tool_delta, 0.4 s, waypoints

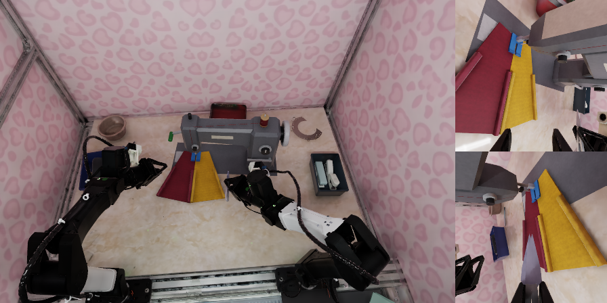R 2 864 445, -64 48 60, 48 86 -17, 12. L -234 835 483, 61 57 55, 61 -78 13, 36. Camera 998, 0 83 56, 100 0 0

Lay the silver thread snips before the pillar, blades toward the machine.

R516549479472504475488 L547456498520485527501
